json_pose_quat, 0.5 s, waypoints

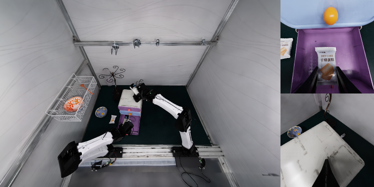R 405 108 240, 51 52 -68, 71 -70 0, 0. L 195 176 73, 62 -9 -78, -18 -98 -2, 40. Camera -111 63 903, 64 -1 -77, -1 -100 0
{"right": {"position": [0.405, 0.108, 0.240], "rotation": [0.155, -0.845, -0.354, -0.370], "gripper": 0.000}, "left": {"position": [0.195, 0.176, 0.073], "rotation": [0.019, 0.940, -0.089, 0.330], "gripper": 0.040}}

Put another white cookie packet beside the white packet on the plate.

{"right": {"position": [0.404, 0.108, 0.231], "rotation": [0.150, -0.850, -0.357, -0.358]}, "left": {"position": [0.210, 0.259, 0.124], "rotation": [0.031, 0.951, -0.101, 0.291], "gripper": 0.037}}
